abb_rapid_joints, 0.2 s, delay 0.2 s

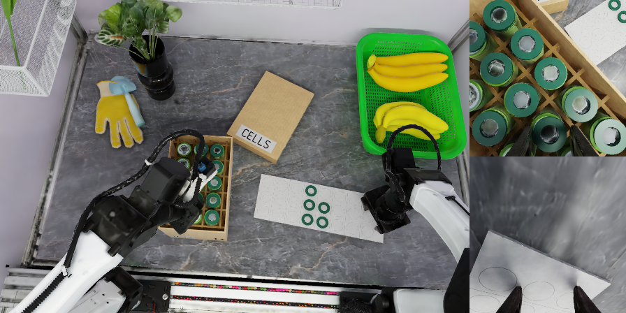R joints 2 90 48 -54 0 67, 217 -298 18, -9 0 -100, -91 -41 9, 49. L joints -34 59 53 -53 4 8, 206 150 164, 36 -33 -87, -68 -74 0, 37. Camera 43 53 901, 34 2 -94, 6 -100 0
T_ROB_R: MoveAbsJ [2.1,90.0,47.5,-53.6,-0.3,67.2], vmax, fine, tool0;
T_ROB_R: g_MoveTo 49.5;
T_ROB_L: MoveAbsJ [-34.0,59.2,52.7,-53.2,4.1,7.5], vmax, fine, tool0;
T_ROB_L: g_MoveTo 36.7;

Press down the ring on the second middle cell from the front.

T_ROB_R: MoveAbsJ [2.2,90.3,47.2,-53.9,-0.5,67.6], vmax, fine, tool0;
T_ROB_R: g_MoveTo 49.8;
T_ROB_L: MoveAbsJ [-34.0,53.7,55.1,-53.6,4.0,7.6], vmax, fine, tool0;
